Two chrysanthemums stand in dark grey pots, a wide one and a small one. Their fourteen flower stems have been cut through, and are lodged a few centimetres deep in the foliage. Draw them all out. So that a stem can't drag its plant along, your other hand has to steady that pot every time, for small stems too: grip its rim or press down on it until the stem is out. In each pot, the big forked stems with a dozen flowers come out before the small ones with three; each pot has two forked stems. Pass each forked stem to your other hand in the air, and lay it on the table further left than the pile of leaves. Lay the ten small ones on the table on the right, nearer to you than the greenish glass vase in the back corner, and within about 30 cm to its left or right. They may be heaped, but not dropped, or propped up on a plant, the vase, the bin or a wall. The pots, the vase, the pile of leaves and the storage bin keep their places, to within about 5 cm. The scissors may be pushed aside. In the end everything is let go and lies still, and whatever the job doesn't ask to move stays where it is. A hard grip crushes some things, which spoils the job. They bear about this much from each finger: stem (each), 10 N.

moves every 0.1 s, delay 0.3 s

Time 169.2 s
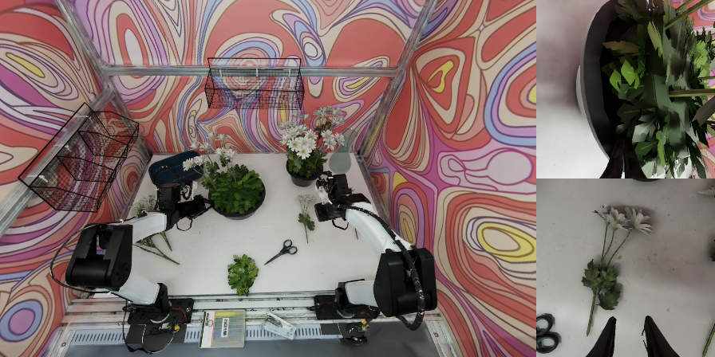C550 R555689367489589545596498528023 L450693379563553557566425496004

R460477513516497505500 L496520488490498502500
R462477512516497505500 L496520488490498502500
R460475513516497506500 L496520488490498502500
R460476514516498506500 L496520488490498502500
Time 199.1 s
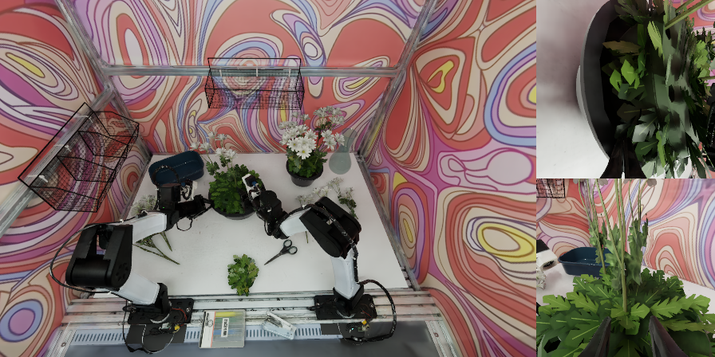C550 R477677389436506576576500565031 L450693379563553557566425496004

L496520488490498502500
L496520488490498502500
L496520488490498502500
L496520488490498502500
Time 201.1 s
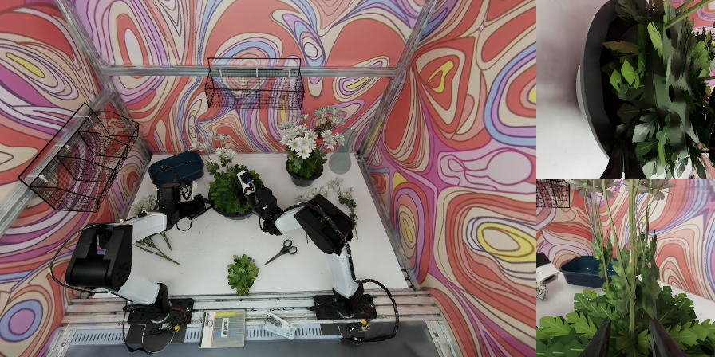C550 R472674393434501575575499566031 L450693379563553557566425496004

R498502508500501499485 L496520488490498502500
R499502507500501499485 L496520488490498502500
R500502506500501499492 L496520488490498502500
R501501505 L496520488490498502500
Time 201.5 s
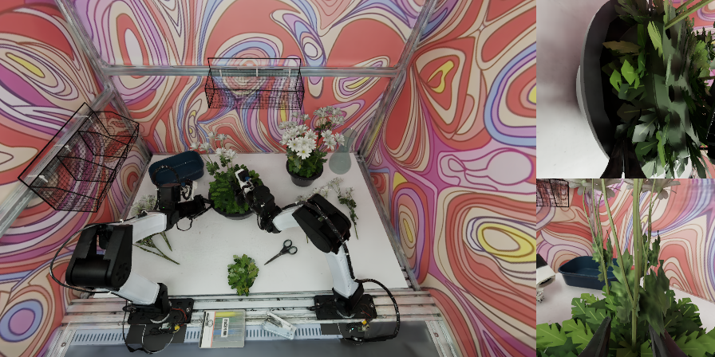C550 R470674395434502575575499566025 L450693379563553557566425496004

R502500504 L496520488490498502500
R502500504 L496520488490498502500
R502500504 L496520488490498502500
R502500503 L496520488490498502500
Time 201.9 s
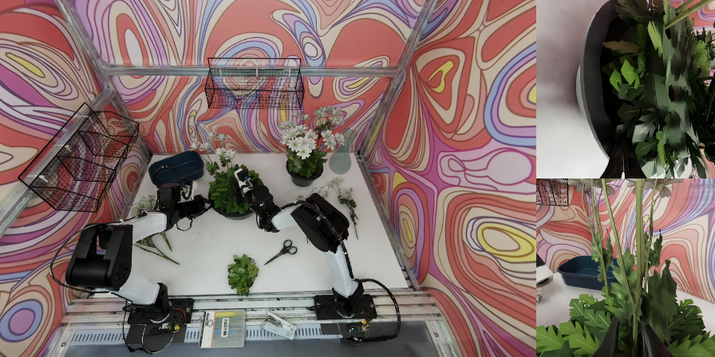C550 R469675396434502575575498566017 L450693379563553557566425496004

R502500502 L496520488490498502500
L496520488490498502500
L496520488490498502500
L496520488490498502500
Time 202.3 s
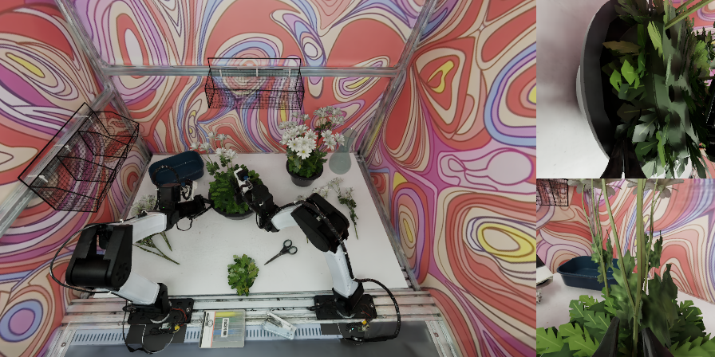C550 R469675396434502575575498566017 L450693379563553557566425496004

R500500500500500500495 L496520488490498502500
R500500500500500500495 L496520488490498502500
L496520488490498502500
L496520488490498502500
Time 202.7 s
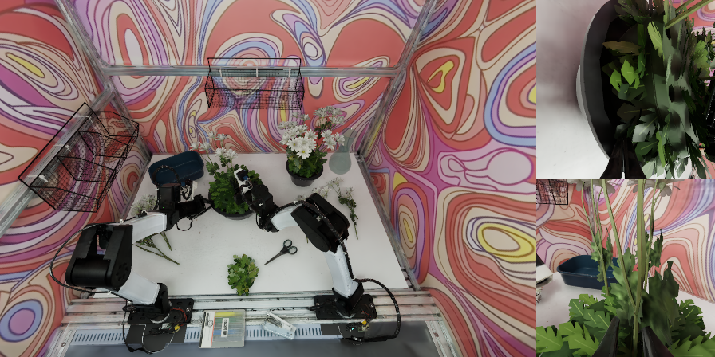C550 R469675396434502575575498566016 L450693379563553557566425496004

L496520488490498502500
L496520488490498502500
R500500500500500500495 L496520488490498502500
R500500500500500500495 L496520488490498502500
L496520488490498502500
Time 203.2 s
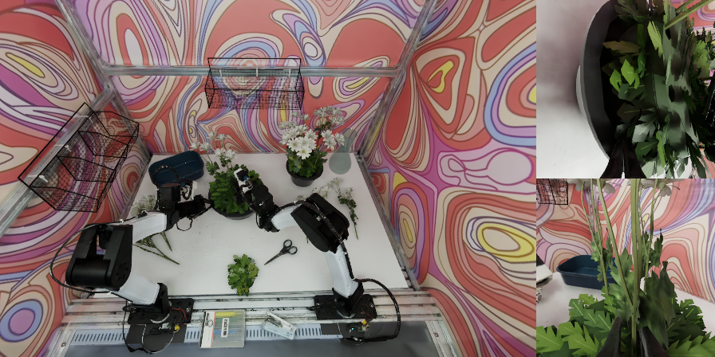C550 R469675396434502575575498566013 L450693379563553557566425496004

L496520488490498502500
L496520488490498502500
L496520488490498502500
L496520488490498502500
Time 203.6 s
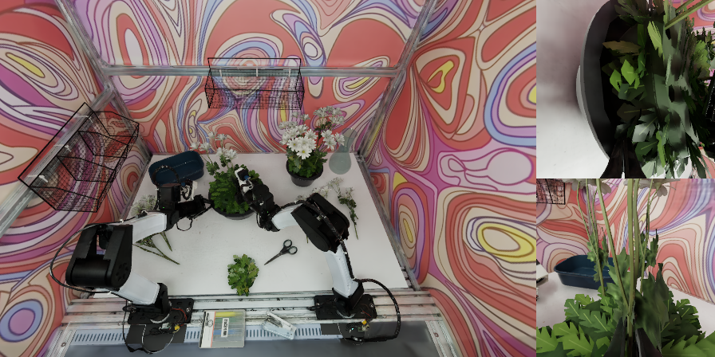C550 R470675397435502576576497565005 L450693379563553557566425496004

L496520488490498502500
L496520488490498502500
L496520488490498502500
L496520488490498502500
L496520488490498502500
L496520488490498502500
L496520488490498502500
R500493499 L496520488490498502500
R500488499 L496520488490498502500
R501471498 L496520488490498502500
R502454496 L496520488490498502500
R503450496 L496520488490498502500
R503448496502500503500 L496520488490498502500
R502465497 L496520488490498502500
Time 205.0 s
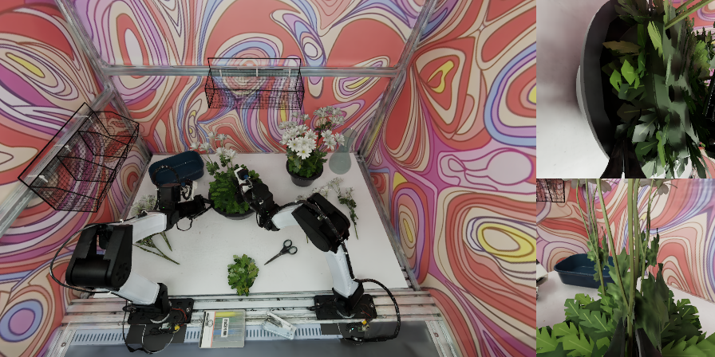C550 R470675397435505576576497565005 L450693379563553557566425496004

R502483497 L496520488490498502500
R501491497 L496520488490498502500
R502489497 L496520488490498502500
R502486497 L496520488490498502500
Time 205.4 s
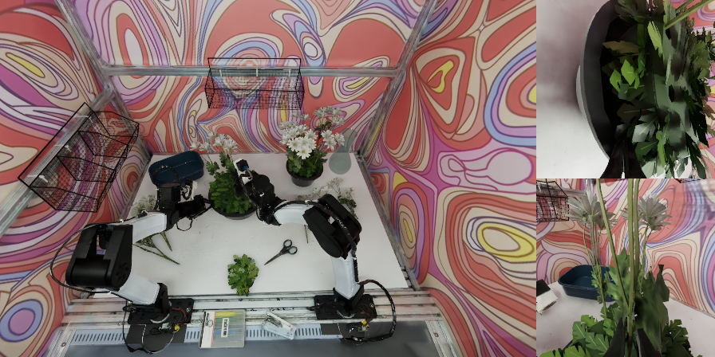C550 R470663396435503576576498565005 L450693379563553557566425496004

R502485497 L496520488490498502500
R501485497502500502500 L496520488490498502500
R501486498 L496520488490498502500
R501492498 L496520488490498502500
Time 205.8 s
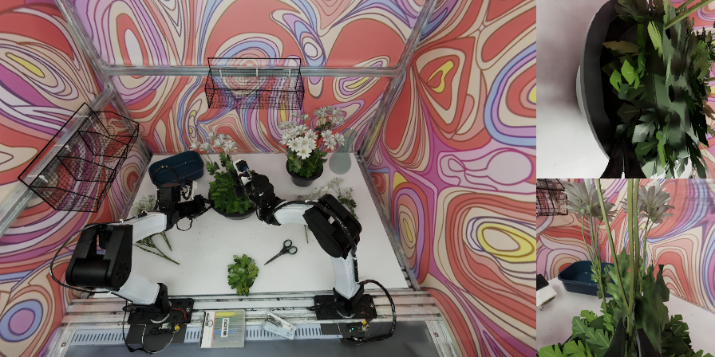C550 R470664396435505576576498565005 L450693379563553557566425496004

R500498499 L496520488490498502500
L496520488490498502500
L496520488490498502500
L496520488490498502500
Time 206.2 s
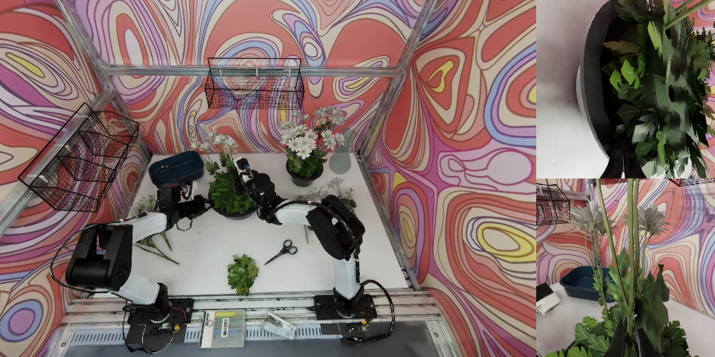C550 R470660396435503576576498565005 L450693379563553557566425496004

L496520488490498502500
L496520488490498502500
L496520488490498502500
L496520488490498502500
L496520488490498502500
L496520488490498502500
R512499492496502497500 L496520488490498502500
R525497485491504494500 L496520488490498502500
R532496480489505493500 L496520488490498502500
R537495479487507493500 L496520488490498502500
R540504479485508491500 L496520488490498502500
R538518482483508489500 L496520488490498502500
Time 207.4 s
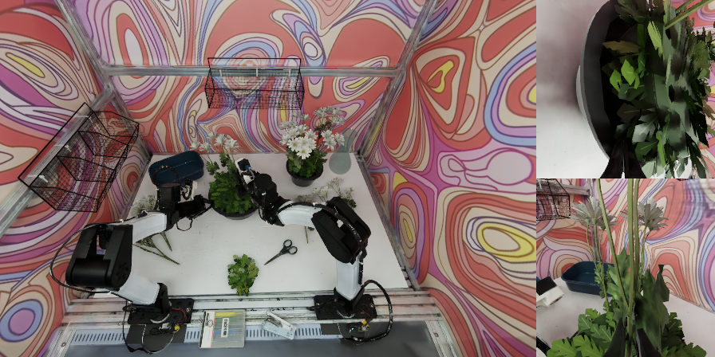C550 R474659393435507576576498565005 L450693379563553557566425496004

R540525482482509488500 L496520488490498502500
R542528481481509488500 L496520488490498502500
R541529481482509488500 L496520488490498502500
R542529480483509489500 L496520488490498502500
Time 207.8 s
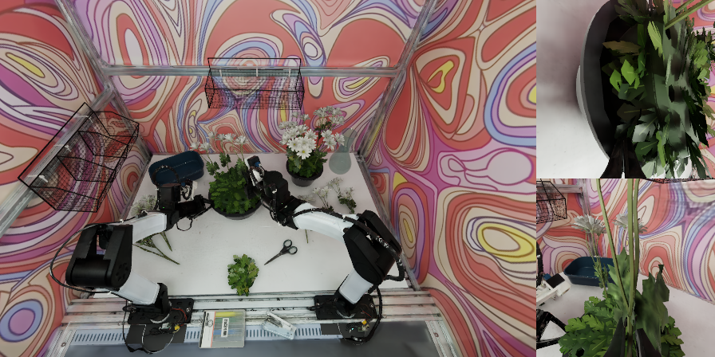C550 R484653385439517578579501561005 L450693379563553557566425496004

R544531481484510489500 L496520488490498502500
R543533482484510490500 L496520488490498502500
R543535483484510490500 L496520488490498502500
R544535482485510490500 L496520488490498502500
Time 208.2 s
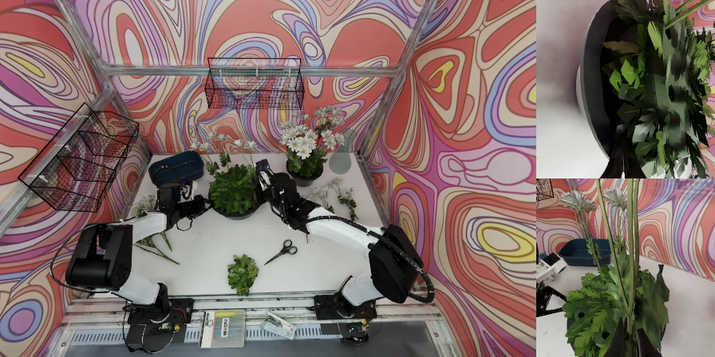C550 R494655378445532578582503557005 L450693379563553557566425496004

R542534483486510490500 L496520488490498502500
R543534483486510491500 L496520488490498502500
R544533483485511491500 L496520488490498502500
R542532484486510491500 L496520488490498502500
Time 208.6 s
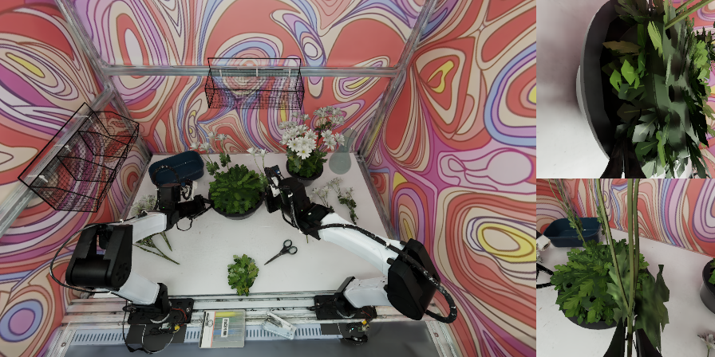C550 R505661372454545577586503550005 L450693379563553557566425496004

R543533483485511491500 L496520488490498502500
R544534483484511491500 L496520488490498502500
R543533484484511491500 L496520488490498502500
R544534483484511491500 L496520488490498502500
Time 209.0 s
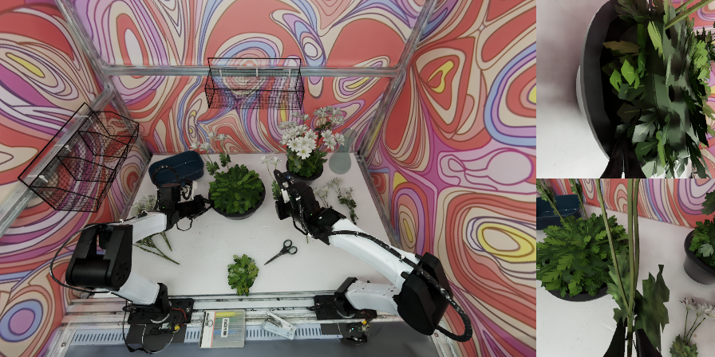C550 R518667367464556574591503542005 L450693379563553557566425496004

R545534482483511492500 L496520488490498502500
R543533482483510492500 L496520488490498502500
R542532482482510493500 L496520488490498502500
R541533480481510494500 L496520488490498502500
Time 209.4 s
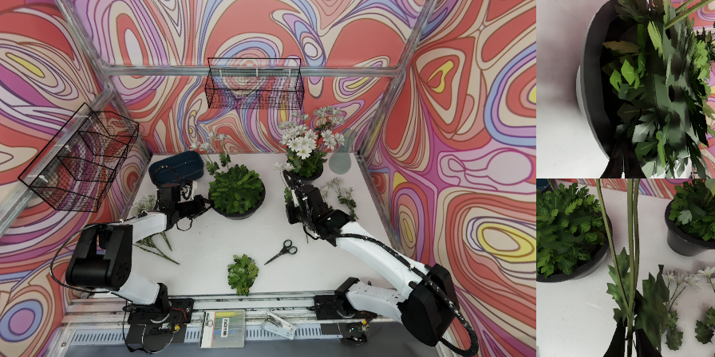C550 R528673364474566571594503533005 L450693379563553557566425496004

R539531481482509495500 L496520488490498502500
R539531480481509495500 L496520488490498502500
R540530479480510496500 L496520488490498502500
R535527481482508496500 L496520488490498502500
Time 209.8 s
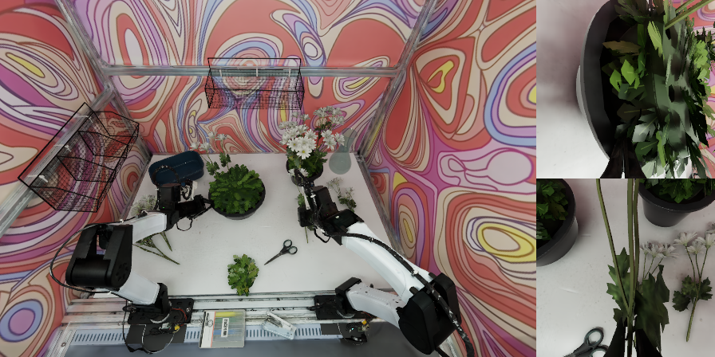C550 R541679361485576564598501521005 L450693379563553557566425496004

R536528481480508497500 L496520488490498502500
R537529481479508497500 L496520488490498502500
R532525483481507497500 L496520488490498502500
R531522483481507498500 L496520488490498502500
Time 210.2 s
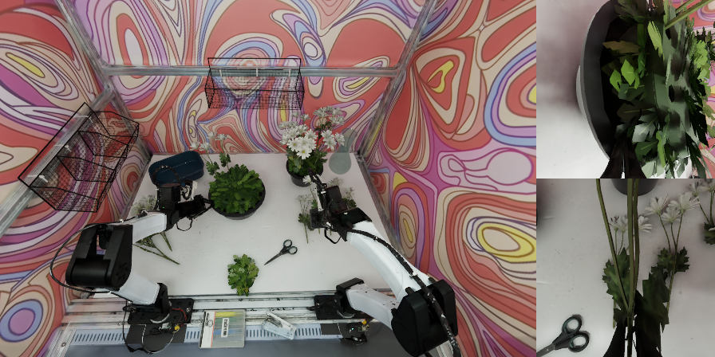C550 R553684358494584554600502508005 L450693379563553557566425496004

R534520485481508500500 L496520488490498502500
R529517487483506500500 L496520488490498502500
R530519487483507501500 L496520488490498502500
R529520486483506502500 L496520488490498502500
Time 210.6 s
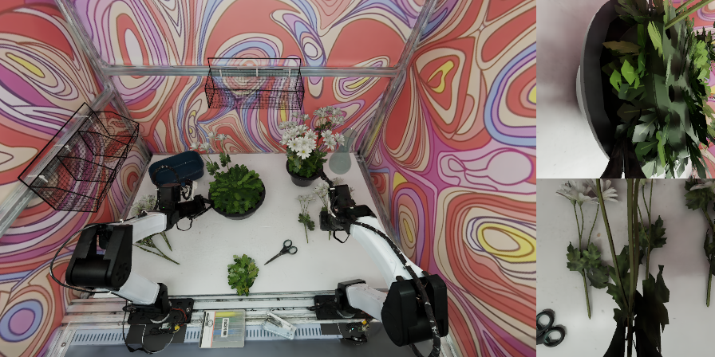C550 R565692355501592538600501495005 L450693379563553557566425496004

R525519487484505502500 L496520488490498502500
R516522488487503501500 L496520488490498502500
R506523490491499501500 L496520488490498502500
R502525492494498501500 L496520488490498502500
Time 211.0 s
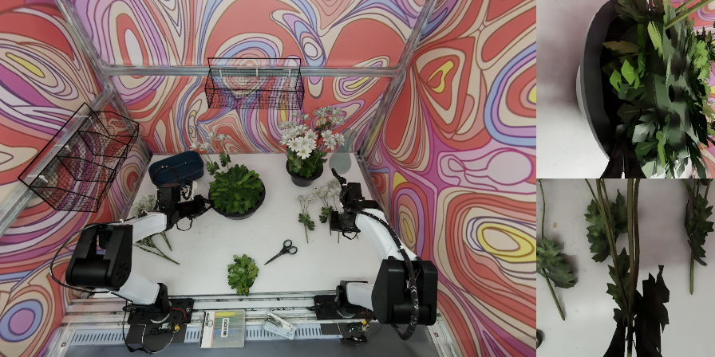C550 R575696353504596527599500485005 L450693379563553557566425496004

R501524491494499501500 L496520488490498502500
R501523492495499501500 L496520488490498502500
R501520494496500501500 L496520488490498502500
R501519493496500501500 L496520488490498502500
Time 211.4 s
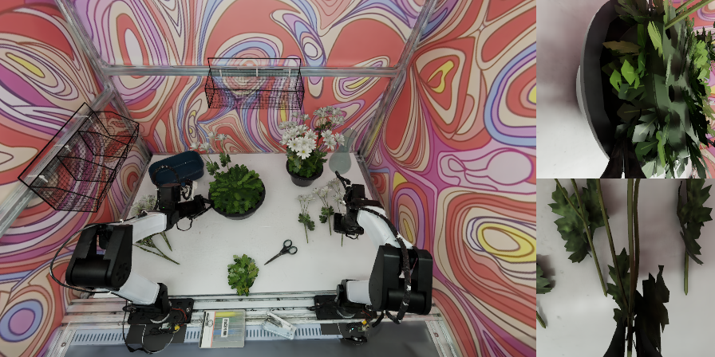C550 R578701352504598521599499483005 L450693379563553557566425496004

R501518492495499501500 L496520488490498502500
R501518492495499501500 L496520488490498502500
R501516492495500501500 L496520488490498502500
R500516491495500501500 L496520488490498502500
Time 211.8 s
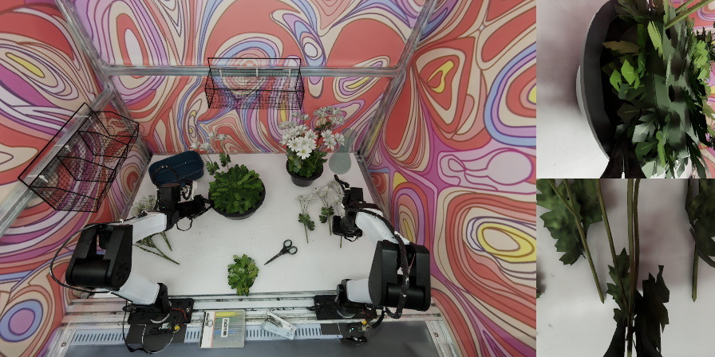C550 R578706352504598521599499483005 L450693379563553557566425496004

R500515491495500501500 L496520488490498502500
R500513491495500501500 L496520488490498502500
R500511490494500501500 L496520488490498502500
R500510490494500501500 L496520488490498502500
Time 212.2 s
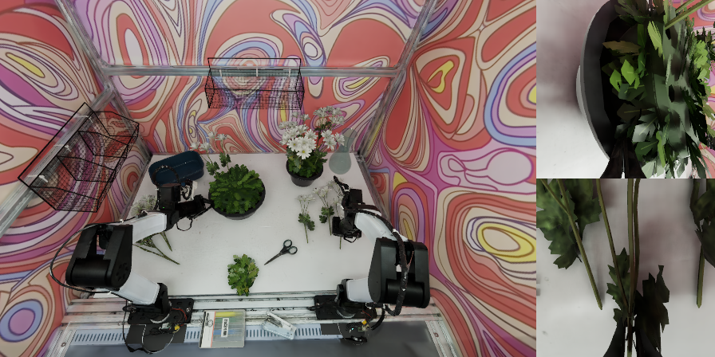C550 R578708353504597522599499483005 L450693379563553557566425496004

R500510490494500501500 L496520488490498502500
R500510490494500501500 L496520488490498502500
R500508490495500501500 L496520488490498502500
R500505492496500501500 L496520488490498502500
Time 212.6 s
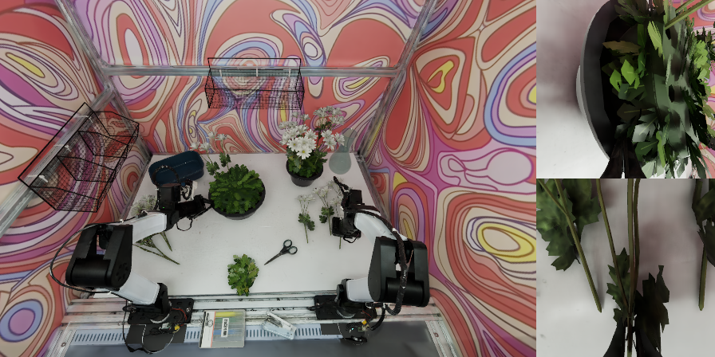C550 R578709353504598521599499483005 L450693379563553557566425496004

R500502494 L496520488490498502500
R499501496 L496520488490498502500
R499501497 L496520488490498502500
R499501498 L496520488490498502500
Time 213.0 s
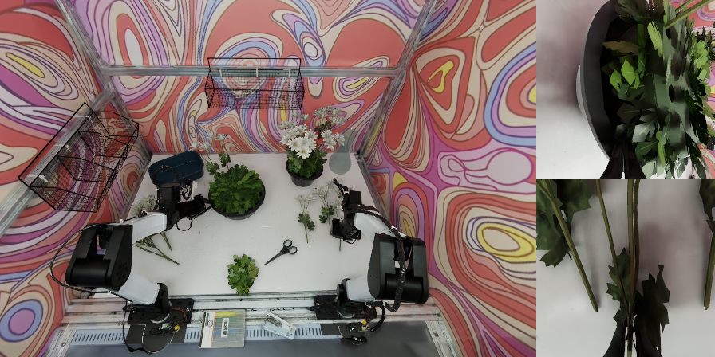C550 R578710351504598518599500483005 L450693379563553557566425496004

L496520488490498502500
L496520488490498502500
L496520488490498502500
L496520488490498502500
R500499500500499500519 L496520488490498502500
R500499500500500500519 L496520488490498502500
R500499501501500500510 L496520488490498502500
R501499502 L496520488490498502500
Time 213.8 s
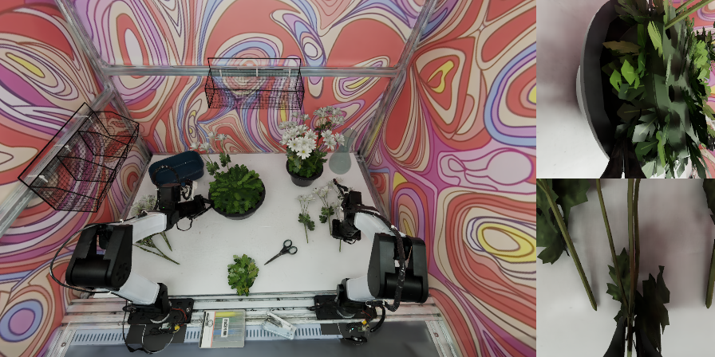C550 R578711351503598517599500483009 L450693379563553557566425496004

R501499503 L496520488490498502500
R500499503 L496520488490498502500
R500479498 L496520488490498502500
R499458494 L496520488490498502500
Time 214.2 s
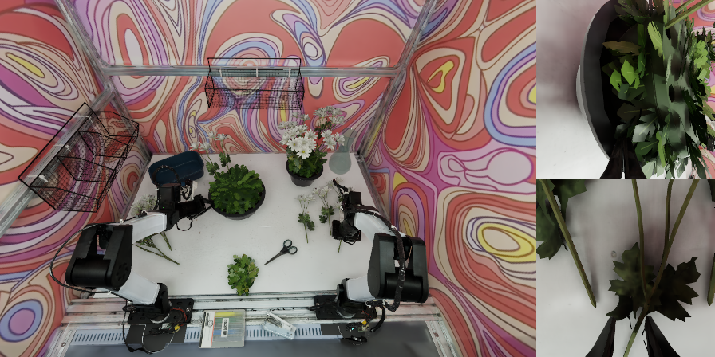C550 R578711350503599516599500484023 L450693379563553557566425496004

R493452497503498499500 L496520488490498502500
R488456500504497499500 L496520488490498502500
R477473502504494499500 L496520488490498502500
R468483506504492499500 L496520488490498502500
R467485512507492499500 L496520488490498502500
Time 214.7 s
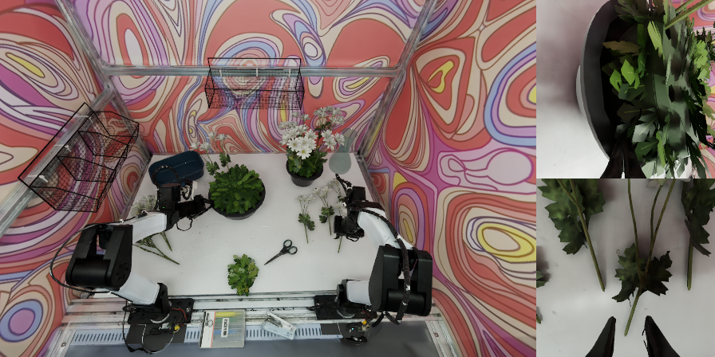C550 R577700351503598521599500485023 L450693379563553557566425496004

R468483519510492499500 L496520488490498502500
R469482525513493499500 L496520488490498502500
R469481528514493499500 L496520488490498502500
R468481531515494500500 L496520488490498502500
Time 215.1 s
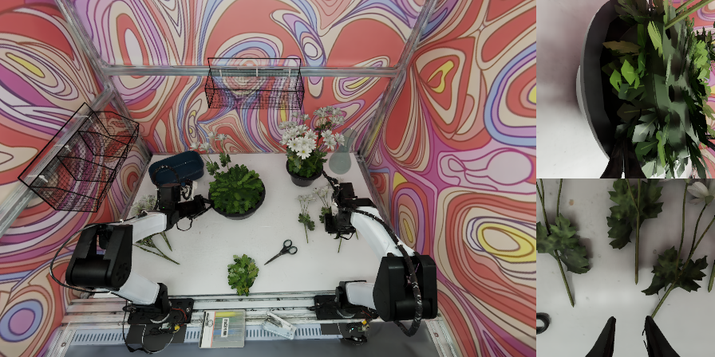C550 R566696351500597523600501497023 L450693379563553557566425496004

R466481532515494501500 L496520488490498502500
R467483532515494501500 L496520488490498502500
R466482532515494502500 L496520488490498502500
R465480533516494502500 L496520488490498502500
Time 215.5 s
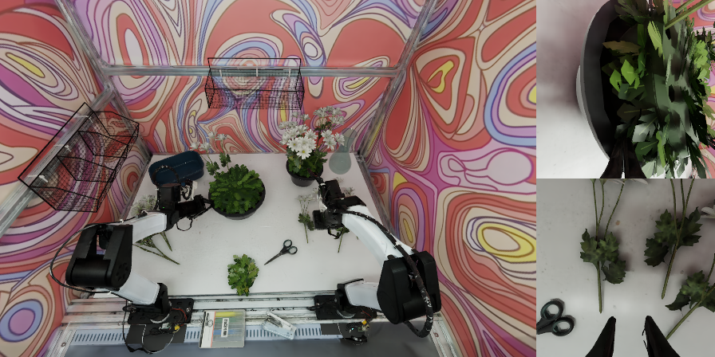C550 R555693356496595532600501510023 L450693379563553557566425496004

R465479533516495503500 L496520488490498502500
R463477533517495504500 L496520488490498502500
R462476534517495505500 L496520488490498502500
R463476533517495505500 L496520488490498502500
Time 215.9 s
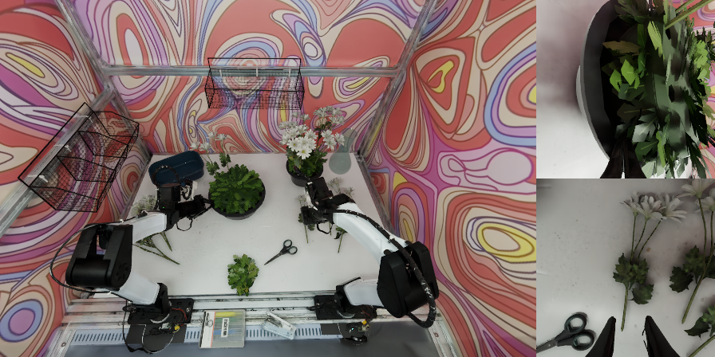C550 R544691362491591540598501520023 L450693379563553557566425496004

R462475534517495505500 L496520488490498502500
R461475534517495506500 L496520488490498502500
R461475533517495506500 L496520488490498502500
R460475533517495507500 L496520488490498502500
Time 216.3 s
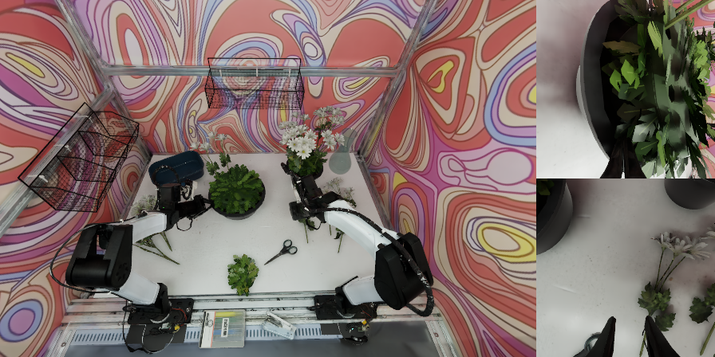C550 R533687368484586548596502529023 L450693379563553557566425496004

R459474534517494507500 L496520488490498502500
R460473533517495507500 L496520488490498502500
R458473534518494508500 L496520488490498502500
R456472534518494509500 L496520488490498502500
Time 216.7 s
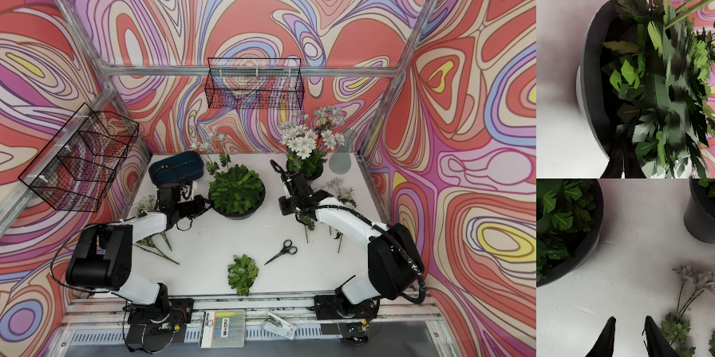C550 R520684376475579556593503537023 L450693379563553557566425496004

R458473533517494509500 L496520488490498502500
R456473533517494510500 L496520488490498502500
R454474533518494510500 L496520488490498502500
R454475531517493510500 L496520488490498502500
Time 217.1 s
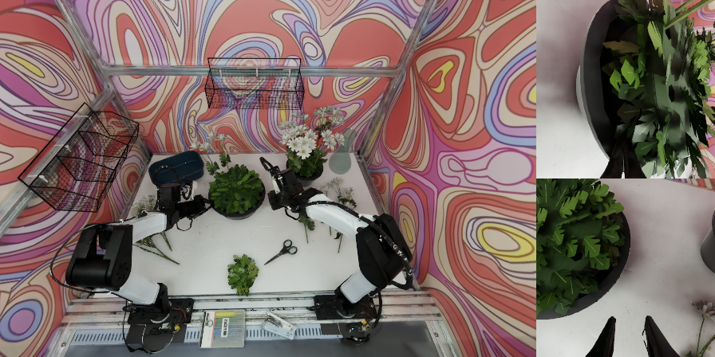C550 R510682382468572561590504543023 L450693379563553557566425496004

R453476531517493511500 L496520488490498502500
R453475531518493511500 L496520488490498502500
R454474530518493511500 L496520488490498502500
R453475530518493512508 L496520488490498502500
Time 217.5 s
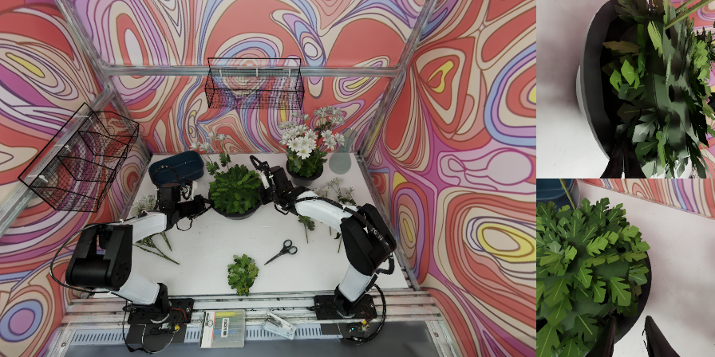C550 R497681390459563566587504550023 L450693379563553557566425496004

R453475529517493512508 L496520488490498502500
R455476528517493512505 L496520488490498502500
R466476521514494510500 L496520488490498502500
R470477517513495509500 L496520488490498502500
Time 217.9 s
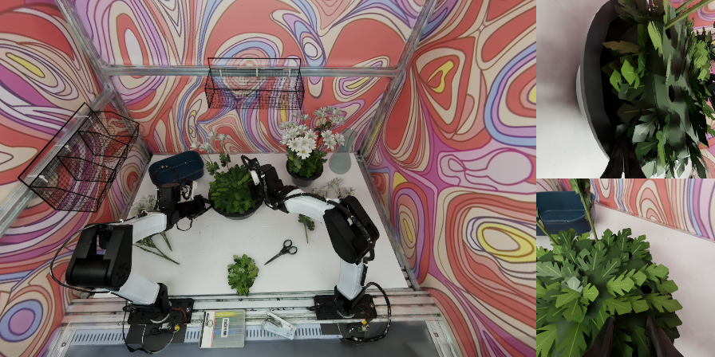C550 R487680397452554569584504555029 L450693379563553557566425496004

R473477515512496509500 L496520488490498502500
R473478515512496509500 L496520488490498502500
R476482513510496508500 L496520488490498502500
R479483511509497507500 L496520488490498502500
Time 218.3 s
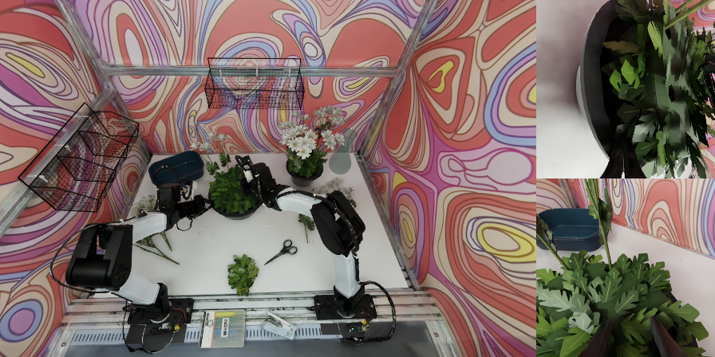C550 R477679403445544571580504560031 L450693379563553557566425496004

R481482510509498506500 L496520488490498502500
R482482509509498506500 L496520488490498502500
R482483509508498506500 L496520488490498502500
R483485509508498506500 L496520488490498502500
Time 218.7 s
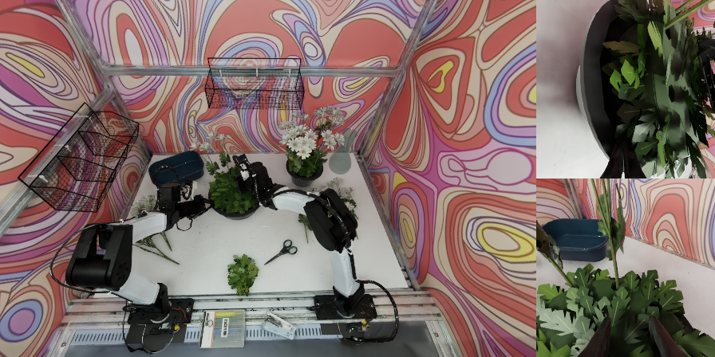C550 R473679406442539571578503562031 L450693379563553557566425496004

R485485508507498506500 L496520488490498502500
R487486505506498505500 L496520488490498502500
R489485504506499505500 L496520488490498502500
R490484504506499504500 L496520488490498502500
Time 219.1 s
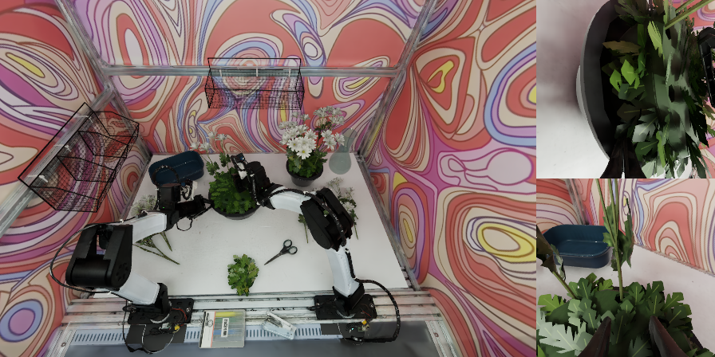C550 R470679407440536572578503563031 L450693379563553557566425496004

R491485504505499504500 L496520488490498502500
R491486503505499504500 L496520488490498502500
R493489502504499504500 L496520488490498502500
R496493501503500502500 L496520488490498502500
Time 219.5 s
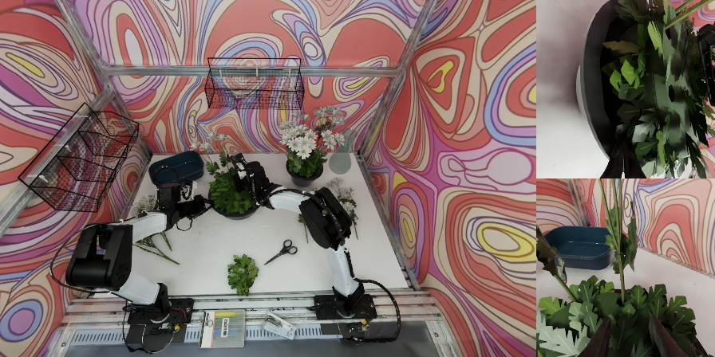C550 R469678408440535572577503564031 L450693379563553557566425496004

R498497501 L496520488490498502500
L496520488490498502500
L496520488490498502500
L496520488490498502500
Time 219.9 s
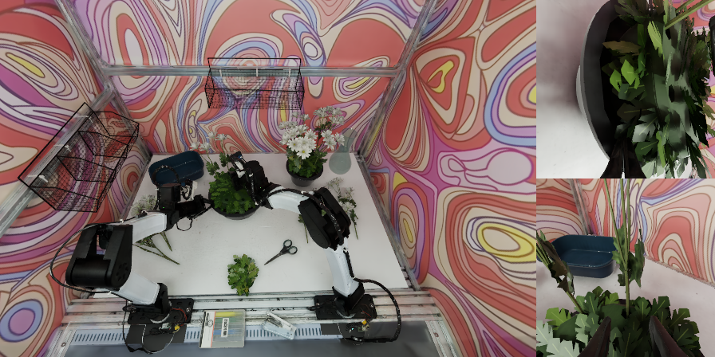C550 R467675408438531572576503565031 L450693379563553557566425496004

L496520488490498502500
R495503506 L496520488490498502500
R491505511499500501500 L496520488490498502500
R489508513 L496520488490498502500
R491510511 L496520488490498502500
